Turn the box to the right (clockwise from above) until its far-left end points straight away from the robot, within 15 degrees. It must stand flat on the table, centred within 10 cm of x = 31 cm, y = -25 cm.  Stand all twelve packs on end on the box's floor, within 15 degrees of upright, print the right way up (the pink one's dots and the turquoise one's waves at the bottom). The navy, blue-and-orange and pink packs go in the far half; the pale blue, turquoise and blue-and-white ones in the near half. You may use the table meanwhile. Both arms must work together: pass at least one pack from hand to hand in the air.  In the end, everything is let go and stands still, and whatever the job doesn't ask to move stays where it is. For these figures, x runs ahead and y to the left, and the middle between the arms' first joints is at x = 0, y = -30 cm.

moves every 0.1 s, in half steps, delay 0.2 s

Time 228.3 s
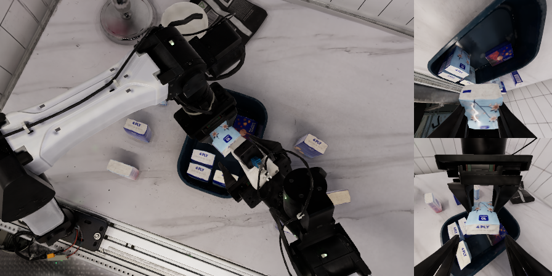C577 R517649279446549568575492566074 L511652287535589471578490562042

R481484526510500505500
R482484525508500503500
R485486528508502503500
R486488526508502503500
R491486522508502503500
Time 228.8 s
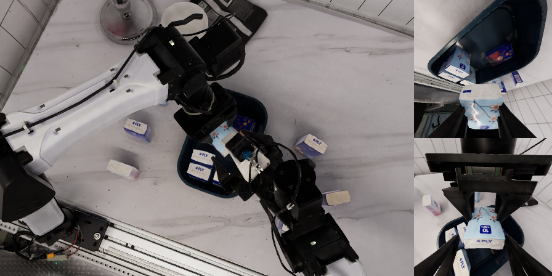C577 R514650282444548567574492567074 L511652287535589471578490562042

R492484518506502503500
R497480514506504503461
R500480511506504503461
R500484508506502503479
R498484507506502503495
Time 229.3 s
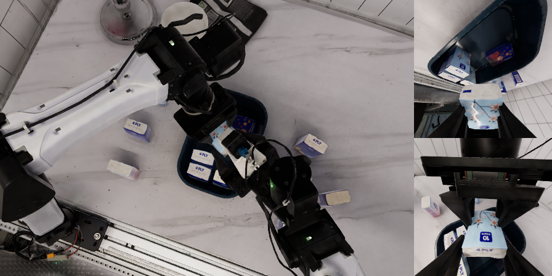C577 R513650283445547568574491566041 L511652286534589471578490562042

R498484507506502503495
R500486508506502503494
R498486507506502503504
R498486507
R498486507
R498486507
R498486507
R498486507
R497486506
R497486506
R497488506
R497488506
R498488504
R498488504
R498488504
R498488504
R498490504
R498490504
R498490504
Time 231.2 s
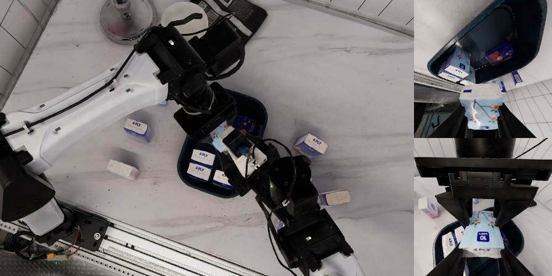C577 R514650284445547569575491565041 L511652287535589471577490563042

R498490504
R498490504
R497490503
R497490503 L499500501501500501524
R497492503 L500500500501500501524
L500500500501500501515
R506528489486500494500
R509550481479500489500
R509552481478500491500
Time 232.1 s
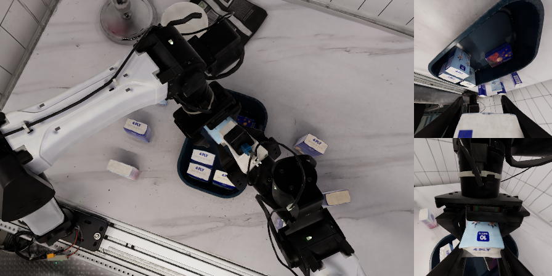C577 R512642287443536574575488565041 L511653288534590472577490563065

R509548481479500489500 L491472508
R509544483482500492500 L480444516
R508536485485500492500 L474420524
R506526489489500494500 L469426523
R503520492492500497500 L467444514
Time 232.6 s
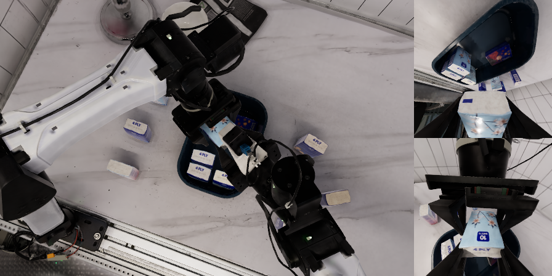C577 R513646285444542571575489565041 L510646289535590473577489563065

R502510496 L450480502501516504500
R501504499 L439500499508530506500
R502502496489512500500 L426508500517542504500
R505500493477524499500 L421504502524548502500
R505496490468534497500 L419492504528550498500
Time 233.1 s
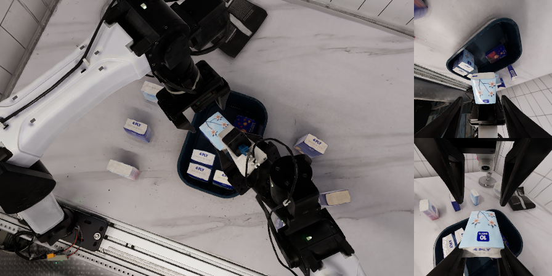C577 R513649284445547569575491566041 L502642292530591472583490555065

R509490495463542499500 L419486507531552496500
R516496494460546498500 L419488507533552497500
R522508488458550495500 L419494507531552498500
R523518484454550494500 L420498508531554498500
R522522485452550492500 L423498511531554498500
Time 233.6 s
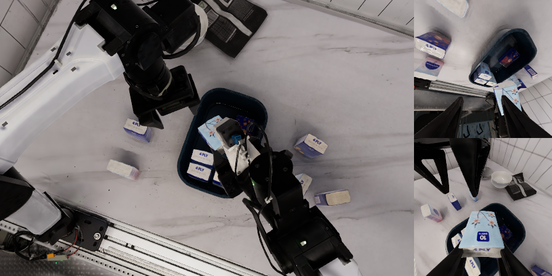C577 R512646282458560568586502552041 L487644292522595477595485527065

R525528485452550492500 L424498513533554497500
R526528481451550491500 L427496515535554497500
R525526477451550491500 L429498517535554497500
R522522477452550490500 L430498518535554497500
R522522474452550490500 L431500520535554497500
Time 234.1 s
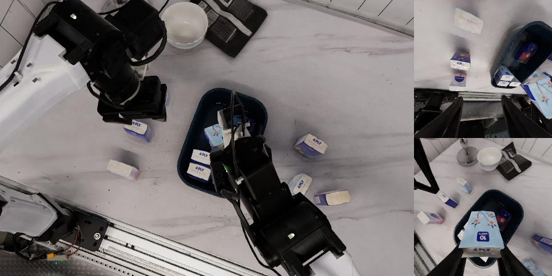C577 R513646280475578558596511526042 L472645293515598484599484495065

R524524473452548490500 L431500520535554497500
R524524475464536490500 L454496518528542495500
R524522475468534489500 L460494518527538497500
R521520475469532490500 L465496518524536497500
R516514482472530490500 L460500515524534497500
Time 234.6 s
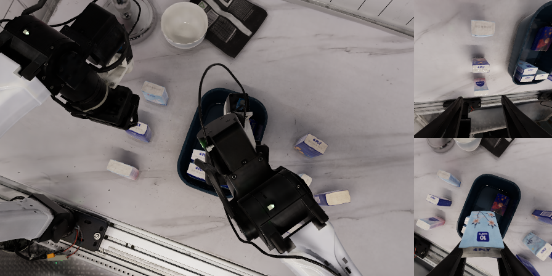C577 R514647278488590542599513501042 L460647294512599494594487467065

R515514484478524491500 L471496513521526497500
R515516481472528490500 L487492512519518496500
R515514478464534490500 L498490513513512496500
R514514479458538490500 L500492511510506496500
R517516471454542491500 L501492510510504496500
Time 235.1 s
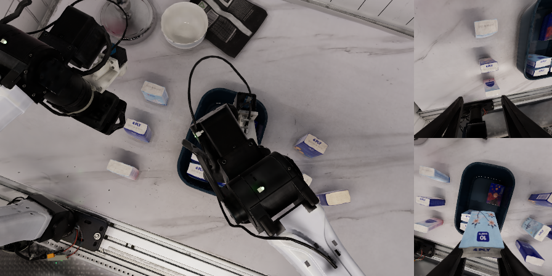C577 R515646276495595530598510484042 L455648295512599499588489454065

R521524467461532490500 L500492508510502496500
R522530468471524489500 L500492508507502496500
R519532474479514489500 L498494504
R515532481485510492500 L500496503
R513534488488508492500
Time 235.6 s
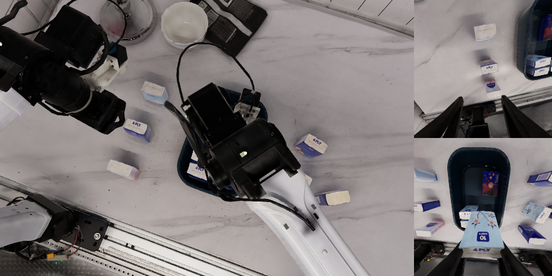C577 R515647274499599515595506468042 L455647296513599502587490452065

R513534488488506492500
R512528492490506493500
R512524495490506493500
R512524495492506491500
R512524495492504491500
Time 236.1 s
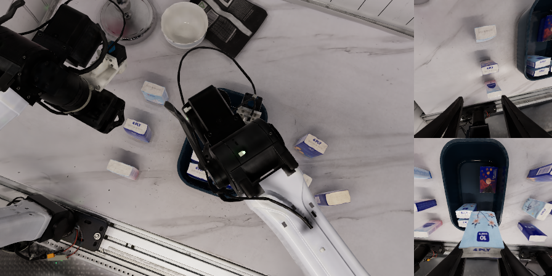C577 R515649273500599513594505466042 L455647296513599502587490452065

R510522496493504493500
R510520496493504493500
R510512496495502494500
R509506498
R507500496
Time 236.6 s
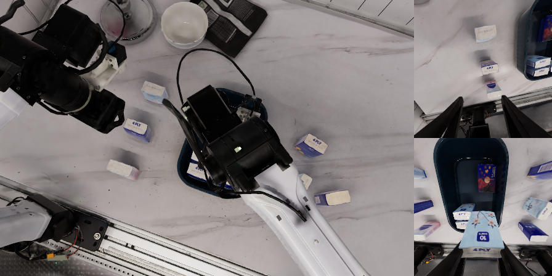C577 R515651273501599510594502465042 L455647296513599502587490452065

R506498497
R504500499
hold
hold
hold
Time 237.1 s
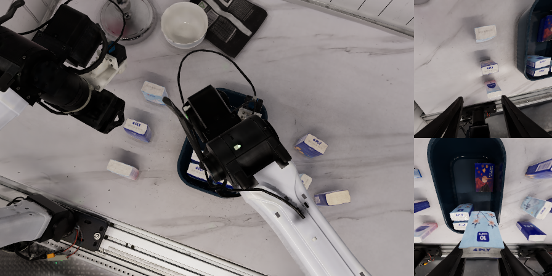C577 R516652273503600509593501464042 L455647296513599502587490452065

hold
R501500499497498503500
R501500499493498504500
R503500497488498505500
R499502496486496508500
R493498495485494511500
R492494494485492511500
R490492495490494509500
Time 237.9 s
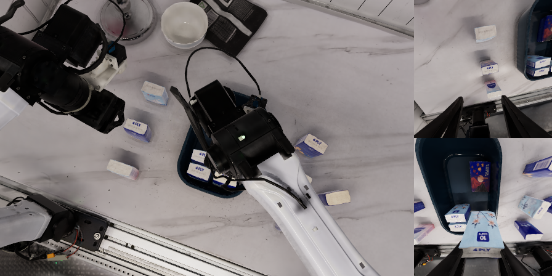C577 R519653273503600503593498464042 L455647296513599502587490452065

R487492495494494508500
R487500495495496507500
R489504497497496506500
R487506498498496507500
R490510498500496506500
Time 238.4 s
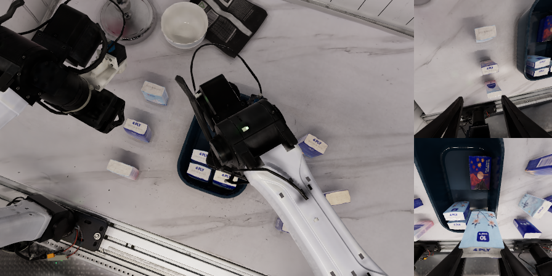C577 R519653272501600499594499465042 L455647296513599503587490452065

R489516500500498506500
R489512500500498506500
R487504504501498507500
R487500504501498507500
R487500501501498507500
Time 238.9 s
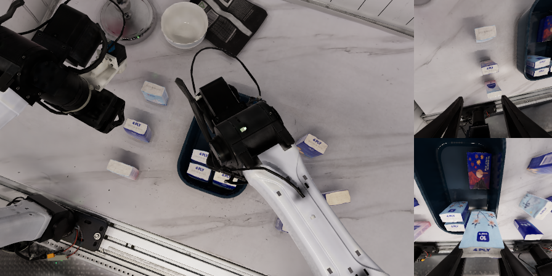C577 R519655272502600498594498466042 L455647296513599503587490452065

R489500500500498506500
R489500500500498506500
R492498500
R493498501
R494498500
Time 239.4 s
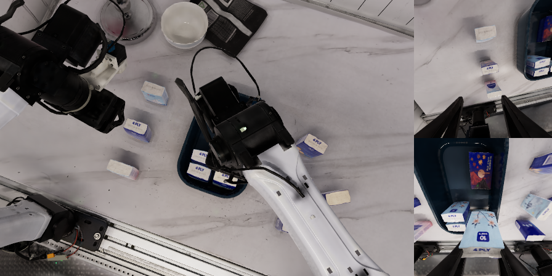C577 R518655272500600498594500466042 L455647296513599503587490452065

hold
hold
hold
R501514501
R501530501
R501554501
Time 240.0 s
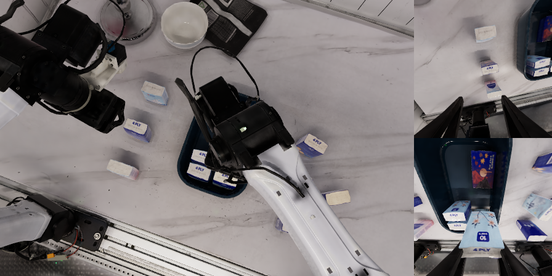C577 R517656272499600498594501466042 L455647296513599503587490452065

R499562501
R497546506
R495540510
R495536510
R497538506
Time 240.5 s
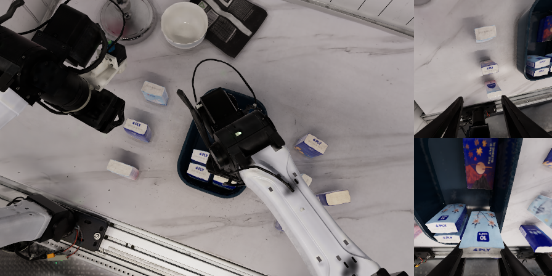C577 R518665271499600497594500466042 L455647296513599503587490452065

R498534504
R498530504
R498528504
R500524503
R501522501
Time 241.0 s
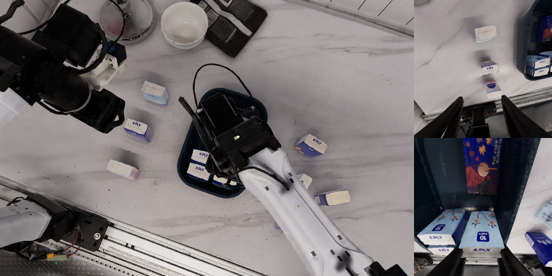C577 R518671272498600499594501466042 L455647296513599503587490452065

R501524499
R502526496
R500522497
R501518499
R501512499
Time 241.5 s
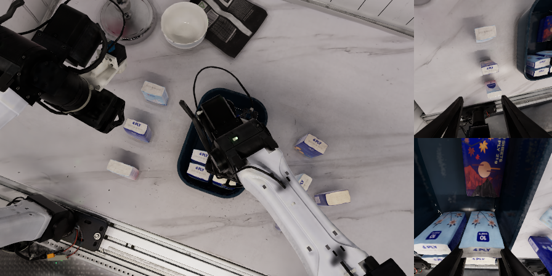C577 R518674272498600499594501466042 L455647296513599503587490452065

R503510497
R503510494
R503510494
R502508496
R501506499
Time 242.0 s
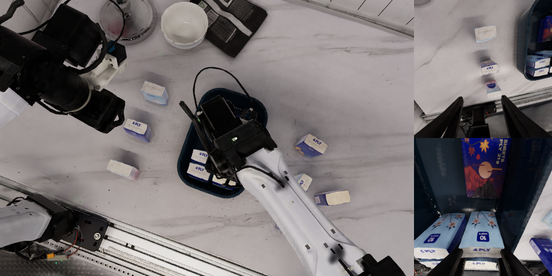C577 R518674272498600499594502466042 L455647296513599503587490452065

R501504499
hold
hold
hold
R501502499500500500517
R501500499500500500517
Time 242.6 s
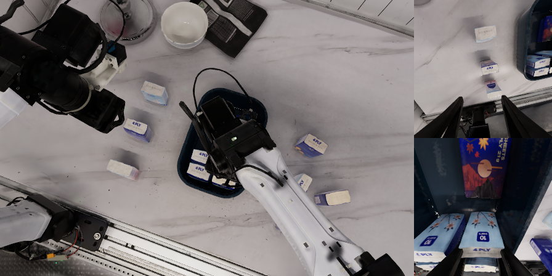C577 R517675272498600499594501466042 L455647296513599503587490452065

R501500499500500500511
hold
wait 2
R500460503
R500422503
R499406501
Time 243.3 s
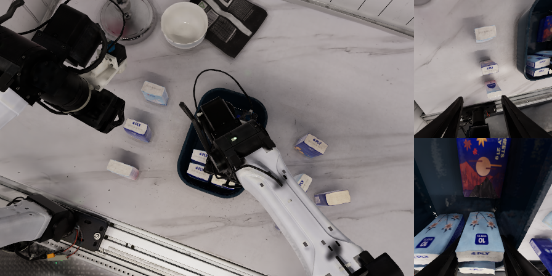C577 R518675271499600498594500466057 L455647296513599503587490452065

R499408499
R511428515505502490500
R517438539509504483500
R517456539511502485500
R521484540509504481510
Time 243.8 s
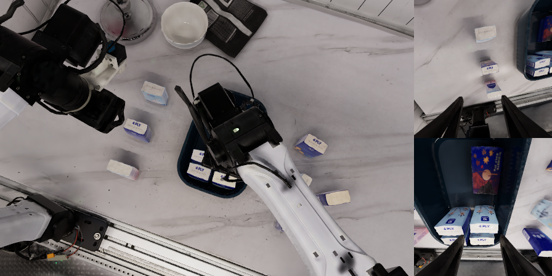C577 R516661276499600502594501466057 L455647296513599503587490452065

R528498537507504478510
R524496549511506479505
R522490550512506481500
R521488540512506483500
R520488533511504485500
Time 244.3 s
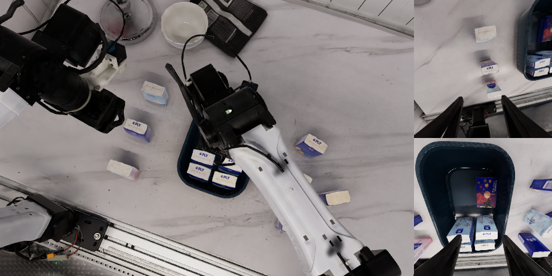C577 R518660284509599507594494465067 L455647296513599503587490452065

R518490522508504488500
R516496518506504492500
R515502513505504493500
R515506513505504493500
R512512513504504496500
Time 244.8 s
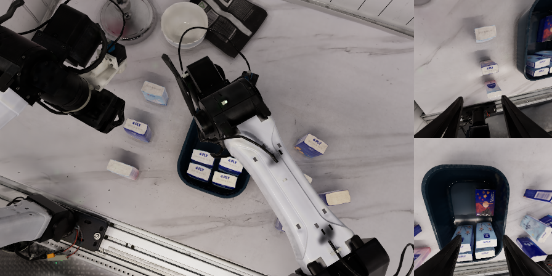C577 R519660288514599510593491464067 L455647296513599503587490452065

R511514512504502496500
R511512512504502496500
R508504512504502496500
R507500510
R508500509
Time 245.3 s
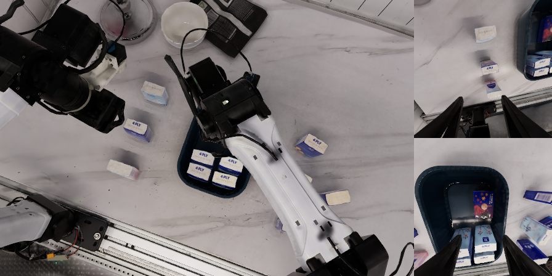C577 R520662289515598511593490464067 L455647296513599503587490452065

R508500509
R507500507
R504500504
hold
hold
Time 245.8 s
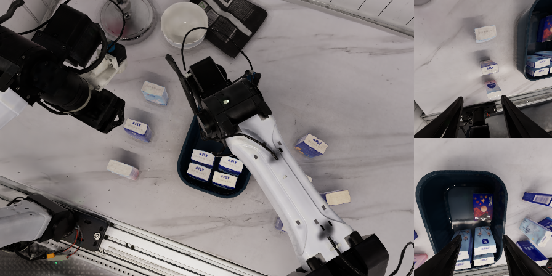C577 R521662289516598512592489463067 L455647296513599503587490452065

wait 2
R500512503499502501500
R501524507497504503500
R505550509
R510570507
R506556503
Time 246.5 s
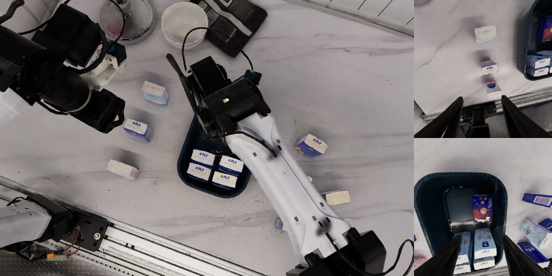C577 R522665291517598511592488462067 L455647296513599503587490452065

R501552507
R497544511
R498538507
R500538506
R498534504
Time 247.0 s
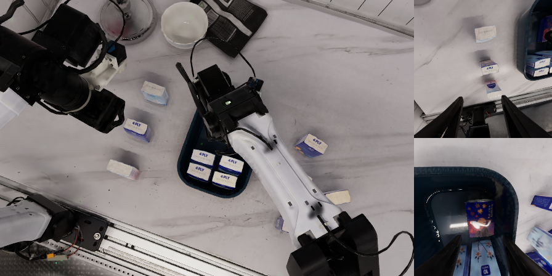C577 R524676291518598510591487460067 L455647296513599503587490452065

R497528503
R496526501
R497524500
R497526497
R497520497496496501500
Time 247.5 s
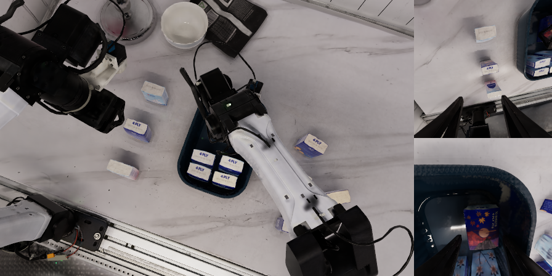C577 R524680293517598512591489460067 L455647296513599503587490452065

R496520498496496501500
R493518498496496501500
R492518500
R492512500
R492506500
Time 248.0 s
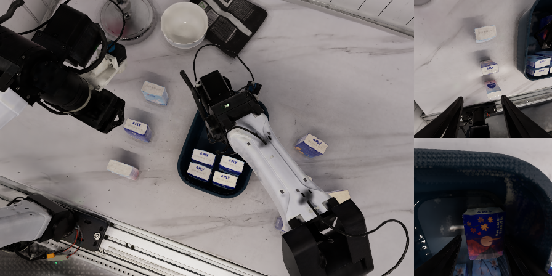C577 R524684293518598510591488460067 L455647296513599503587490452065

R492502500
R492500500
R492500500
R492500500
R494500500
R494500500
R496500501
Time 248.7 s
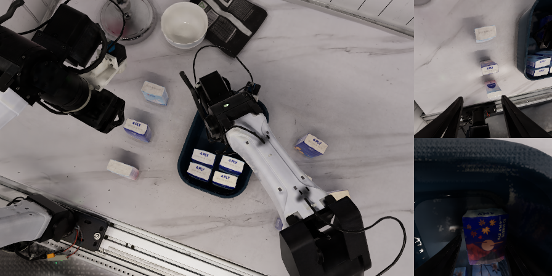C577 R524685293518598510591488461067 L455647296513599503587490452065

hold
hold
hold
hold
R501500499500500500469
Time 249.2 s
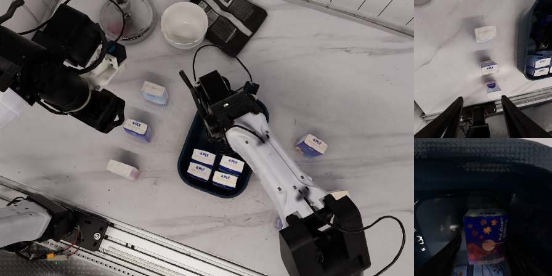C577 R524685293516598510591489461067 L455647296513599503587490452065

R501500499500500500469
R501500499500500500483
R501500499500500500493
R501500499500500500493
R501500499500500500493
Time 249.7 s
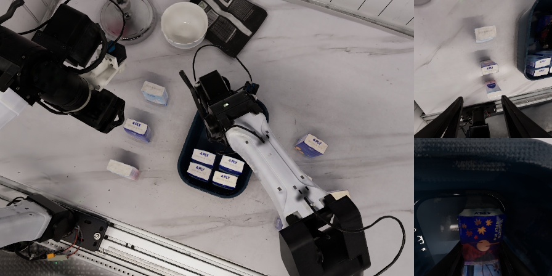C577 R523685293516598510592489461044 L455647296513599503587490452065

R501470499
R500440497
R500424497
R501406499
R505396493
R506398489
R508406485
R509418481
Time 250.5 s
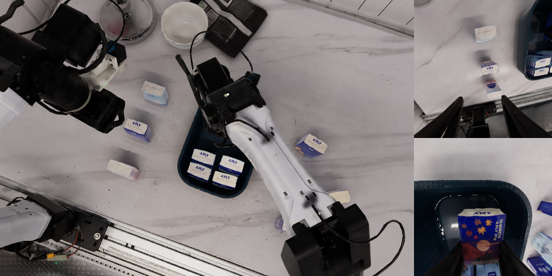C577 R522672295516598511592490461044 L455646296513599503587490452065

R511428476507492493490
R511436476517484489490
R515448475527476486490
R509452483539468483490
R506456495546464482490
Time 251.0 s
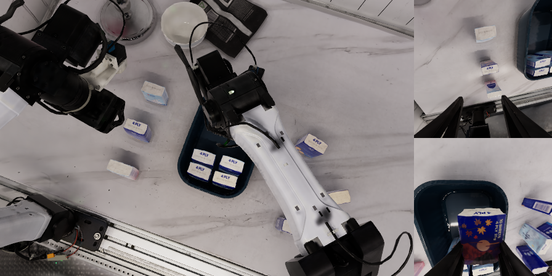C577 R524664291519597513593487466044 L455646296513599503587490452065

R505458506552464482490
R504458513553464484490
R504456516554466482490
R501452518556466484490
R499450517556464484490
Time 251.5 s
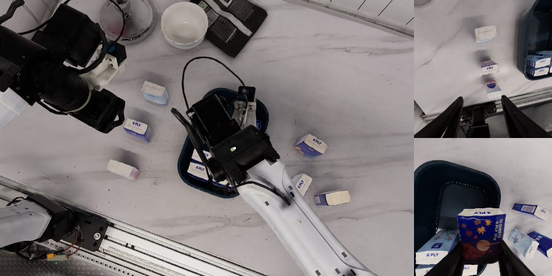C577 R526662284523590536597481486044 L455646296513599503587490452065

R498450515556464484490
R498448515556466484490
R496446517553468487490 L530496497492492497500
R495446518550472489490 L560490491483486494500
R494446520547476492490 L578490490478480491500
